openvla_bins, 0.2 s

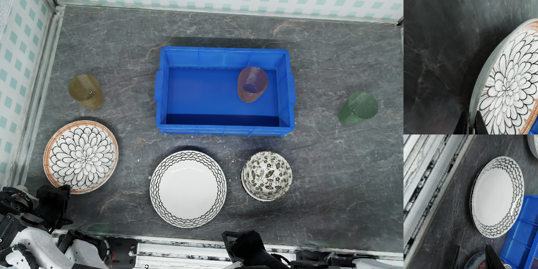R 62 239 683, -48 -14 86, -37 -86 -34, 27. L -358 147 801, 3 -35 94, 26 -90 -35, 5. Camera 846, 1 -29 -96

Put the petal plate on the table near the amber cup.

128 128 128 128 128 128 76 128 128 128 127 128 128 0
